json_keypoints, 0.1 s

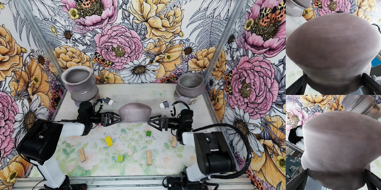R 272 -135 199, 16 99 -1, 65 -11 -75, 93. L 302 31 187, -11 -99 -2, -62 5 78, 93. Camera -121 -67 862, 66 -4 -75, -6 -100 0
{"right": {"points": [252.5, -253.0, 200.0, 235.3, -128.3, 241.9, 309.2, -141.0, 156.8]}, "left": {"points": [315.3, 150.1, 190.2, 266.4, 33.9, 231.7, 336.7, 28.0, 142.9]}}

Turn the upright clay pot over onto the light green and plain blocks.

{"right": {"points": [252.5, -233.8, 210.9, 211.7, -109.8, 234.7, 309.3, -118.5, 177.7]}, "left": {"points": [294.8, 155.5, 215.4, 230.6, 42.2, 241.1, 324.5, 31.5, 178.4]}}
